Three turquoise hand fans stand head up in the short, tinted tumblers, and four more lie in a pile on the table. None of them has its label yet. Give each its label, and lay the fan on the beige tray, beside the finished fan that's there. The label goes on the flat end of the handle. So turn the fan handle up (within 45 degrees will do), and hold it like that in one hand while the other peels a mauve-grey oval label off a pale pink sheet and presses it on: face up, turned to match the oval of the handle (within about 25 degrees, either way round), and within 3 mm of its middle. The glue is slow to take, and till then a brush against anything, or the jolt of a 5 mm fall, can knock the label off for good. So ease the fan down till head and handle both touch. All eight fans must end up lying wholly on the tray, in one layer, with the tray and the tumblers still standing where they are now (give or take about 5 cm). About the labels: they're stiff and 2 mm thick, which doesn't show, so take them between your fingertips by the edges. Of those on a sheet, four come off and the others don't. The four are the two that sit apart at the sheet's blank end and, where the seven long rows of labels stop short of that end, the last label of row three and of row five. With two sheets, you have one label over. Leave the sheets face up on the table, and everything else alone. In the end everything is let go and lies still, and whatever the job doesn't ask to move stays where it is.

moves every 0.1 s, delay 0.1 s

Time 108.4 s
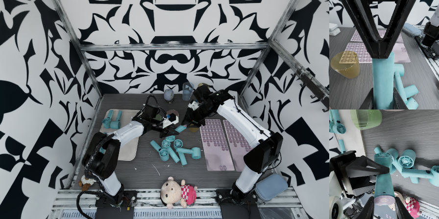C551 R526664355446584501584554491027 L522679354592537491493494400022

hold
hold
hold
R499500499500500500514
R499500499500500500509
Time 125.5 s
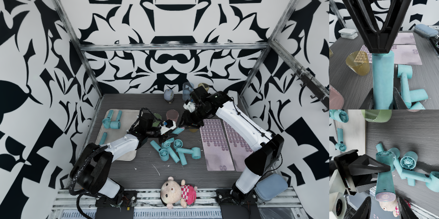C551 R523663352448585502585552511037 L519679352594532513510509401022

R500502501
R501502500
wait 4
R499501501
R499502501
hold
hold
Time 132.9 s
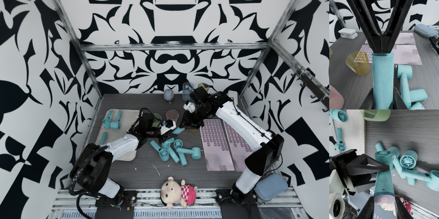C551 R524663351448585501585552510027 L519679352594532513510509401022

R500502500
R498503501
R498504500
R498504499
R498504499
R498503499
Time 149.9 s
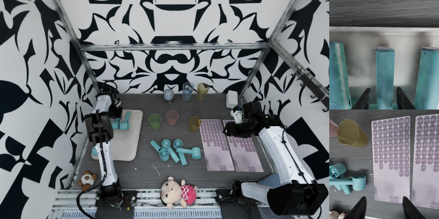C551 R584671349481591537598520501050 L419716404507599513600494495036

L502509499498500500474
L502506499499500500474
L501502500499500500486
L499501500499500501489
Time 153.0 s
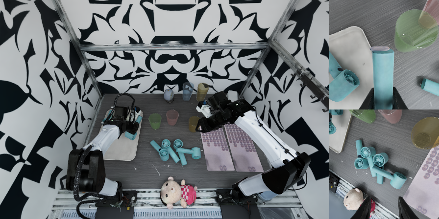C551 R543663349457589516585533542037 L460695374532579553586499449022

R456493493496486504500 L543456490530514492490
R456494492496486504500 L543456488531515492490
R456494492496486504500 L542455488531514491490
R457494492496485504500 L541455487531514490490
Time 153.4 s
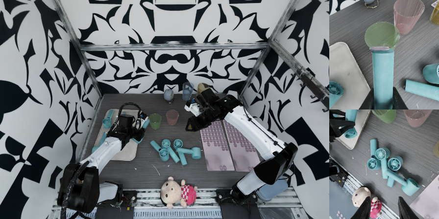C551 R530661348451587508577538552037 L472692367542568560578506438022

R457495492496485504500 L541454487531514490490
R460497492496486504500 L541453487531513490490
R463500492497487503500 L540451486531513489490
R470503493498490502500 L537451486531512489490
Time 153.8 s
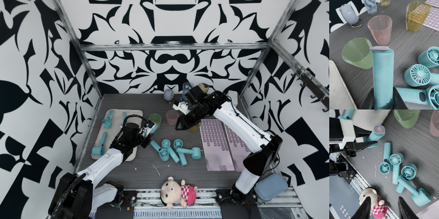C551 R517659348447585500568542560037 L485690359555556562568513428022

R477505494499493501500 L531451489529510489490
R483505496499495501500 L526452492527508489490
R486505498499496501500 L521455494524506490490
R488505499500497501500 L517459494521505491490
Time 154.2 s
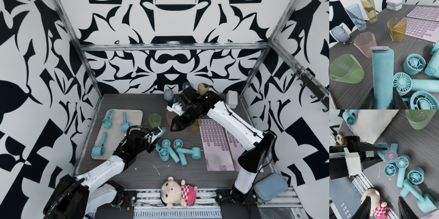C551 R511660347446584496564544563037 L494687353564544562560520423022

R488505499500497501500 L513462495519504492490
R489505498500497501500 L511464496517504492490
R490506498 L509465497516503492490
R491507498 L509466497515504492490
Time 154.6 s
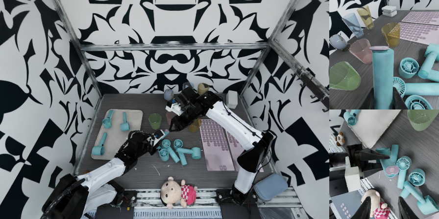C551 R510660347446584497563544564037 L498687350568540562557524422022

R492508498 L509467496515504492490
R492510498 L509467496515504492490
R492509497 L509467496514503492490
R492508497 L506467499513502492490
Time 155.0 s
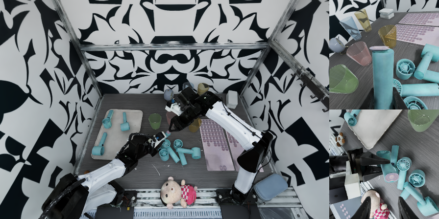C551 R510660347445584497563544564037 L500687348570538561555526420022

R493507497 L504466501513501492490
R493507497 L503467502513501492490
R494507497 L503468502512501492490
R494506498 L503468501512501492490
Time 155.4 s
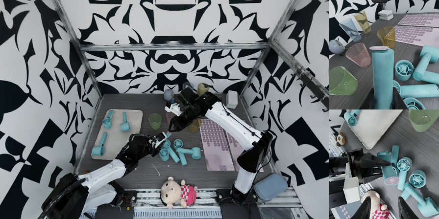C551 R509661347445584496563544565037 L501686348570537561555527421022

R496505499 L503470501511501493490
R498503500 L502476501509501495490
L502486501505501497490
L501495501
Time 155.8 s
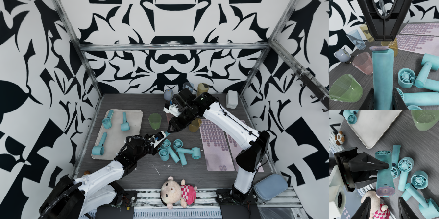C551 R508662346446584495562544565037 L501679348572528563556531423022

hold
hold
hold
hold
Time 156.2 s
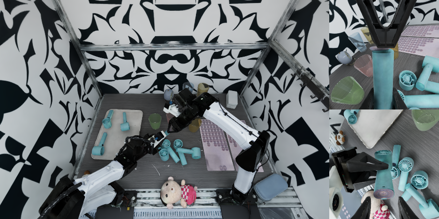C551 R508662346446584495562544565037 L501678348573526563556531423022

R499499501
R497498503499500499500
R497498503500500500500
R497498503
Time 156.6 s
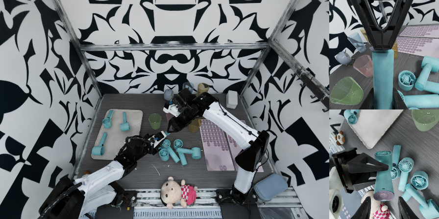C551 R507662347446584495562544565037 L502678348573526563555531423022

R499499500
hold
R498499500
R498500501
R499500501
R499501501
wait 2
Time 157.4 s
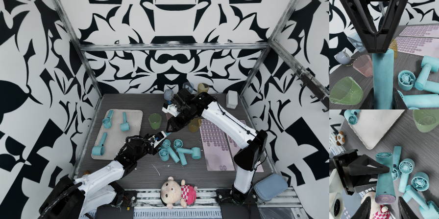C551 R506663347446584494562544565037 L502678348573526563555531422022

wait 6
R501501500
R501502500
R501502500
R501500500
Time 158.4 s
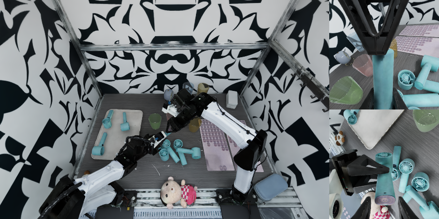C551 R506663347446584494562544565037 L502679348573527562555531422022

hold
R501498500
R501498500
R501498500
R501498500
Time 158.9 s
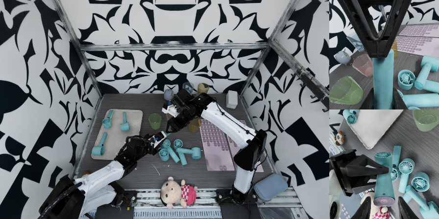C551 R506664347446584494562544565037 L502679348573527562555531422022

R501497500
R501497500
R501497500
R501497500
R501497500
R501497500
R501497500
R501497500
R501497500
R502496500
R501497500
R501498500
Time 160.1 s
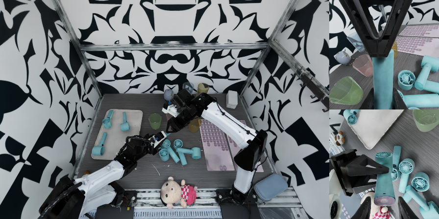C551 R506664347446584494562544565037 L502678348573527563555531422022

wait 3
R502498500
R501498500
R501498500
hold
hold
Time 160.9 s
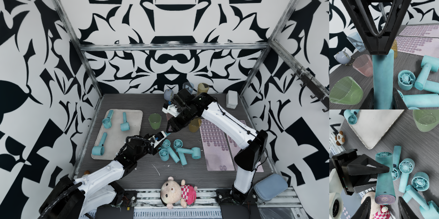C551 R506663347446584494562544565037 L502678348573527563555531422022

hold
hold
R500500500500500500493
R500500500500500500493
hold
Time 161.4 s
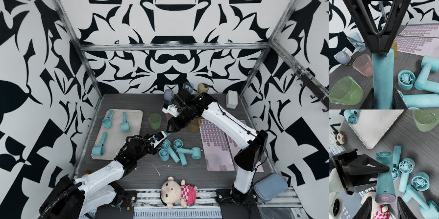C551 R507663347446584494562544565032 L502678348573527563555531422022

hold
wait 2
R500500500500500500495
R500500500500500500495
hold
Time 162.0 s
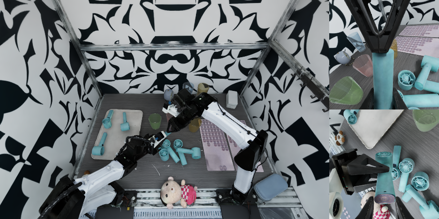C551 R507663347446584494562544565028 L502678348573527563555531422022

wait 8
R500500500500500500494
R500500500500500500494
R500500500500500500494
R500500500500500500504
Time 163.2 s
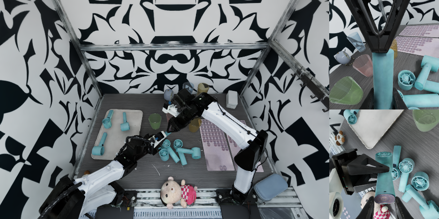C551 R507663347446584494562544565027 L502678348573527563555531422022

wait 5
R501499500
R502498500
R504496499
R505494498
R506494498
R506494499
R505497500
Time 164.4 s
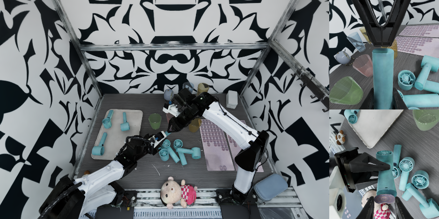C551 R507662346446584494562544565027 L502678348573527563555531422022

R504498501
R503500501
R502501501
R500502502
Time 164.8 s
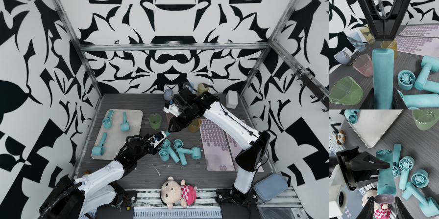C551 R508661346446584494562544564027 L502678348573527563555531422022

R499503502
R499504501
R498504501
R498505501
R498506501
R497506501
R497506500
R497506500
R498506500
R498506500
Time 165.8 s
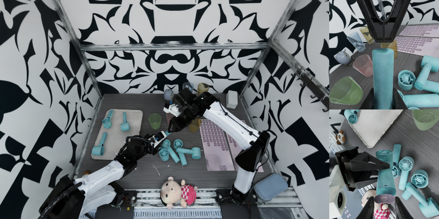C551 R508661346446584494562544565027 L502678348573527563555531422022

R498505500
R498504500
R498503501
R498502501
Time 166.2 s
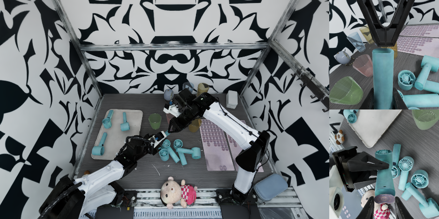C551 R508662346446584494562544565027 L502678348573527563555531422022

hold
hold
hold
hold
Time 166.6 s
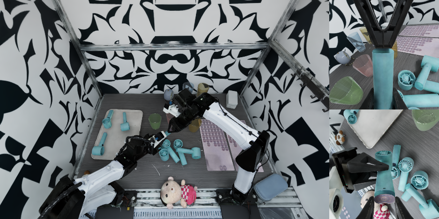C551 R508663346446584495562544565027 L502678348573527563555531422022

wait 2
R499502500
R498503500
R498504500
R498505500
R498505500
R498503500
R498502500
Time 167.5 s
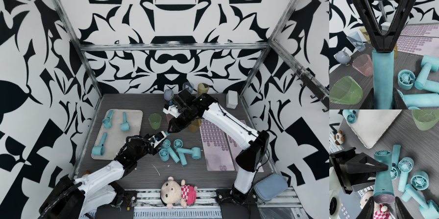C551 R507664346446584495562544565027 L502679348573527562555531422022

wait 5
L501498500
L501498500
L501498500
L501498500
L501498500
L501498500
R499500499500500500514 L500498500
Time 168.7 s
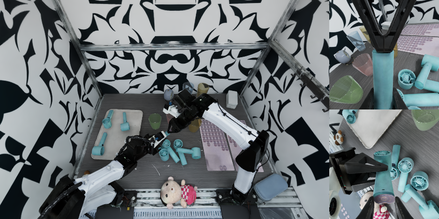C551 R507664346446584495562544565027 L501679348573527563555531422022

R499500499500500500509 L500498500
R500500499500500500505
R503500501
R504500502 L500503499
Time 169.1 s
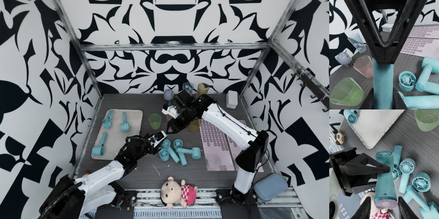C551 R506664346446584495561544565037 L502678348573525563555531423022

R503499502 L500503499
R503499501 L500503499
R502499500500500500505 L499503499
R502499500500500500505 L499503499
R502499500 L499503499
L499502499
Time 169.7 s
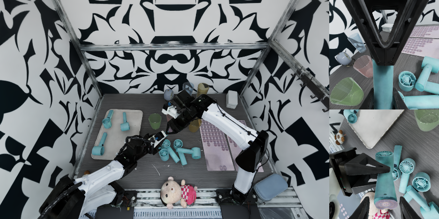C551 R506664346446584495561544565041 L502678348573526563555531423022

hold
hold
hold
hold
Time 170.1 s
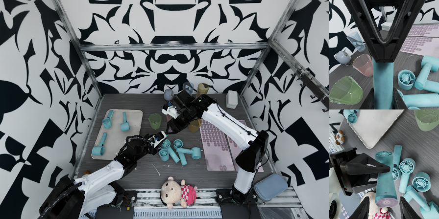C551 R506664346446584494561544565041 L502678348573527563555531422022

R506495498499500499500
R510490497
R512482500
R512473503
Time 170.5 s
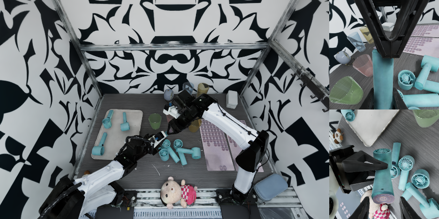C551 R508664345447585493563544564041 L502678348573527563555531422022

R519482502500507501500 L490507505493496501490
R527499499496514499500 L481514510485493503490
R536515494492520496500 L470515518479488504490
R536515497492523495500 L465515522476486505490
